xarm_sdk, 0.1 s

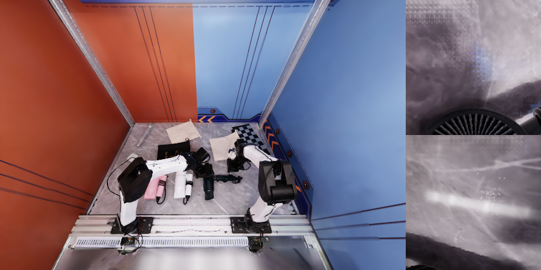R 281 -229 40, -7 34 -94, 1 -94 -34, 0. L 258 -93 35, 0 -49 -87, 2 -87 49, 66. Camera -54 -64 793, 65 0 -76, 0 -100 -1
right.set_servo_cartesian([281.1, -228.6, 39.5, -160.1, 3.4, 2.1])
right.set_gripper_position(0)
left.set_servo_cartesian([258.3, -92.7, 35.2, 150.6, 0.5, 1.0])
left.set_gripper_position(601)

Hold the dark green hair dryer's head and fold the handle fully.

right.set_servo_cartesian([261.3, -237.6, 29.8, -160.0, 4.1, 2.0])
left.set_servo_cartesian([258.4, -91.8, 34.8, 146.9, 0.7, 1.0])
left.set_gripper_position(231)
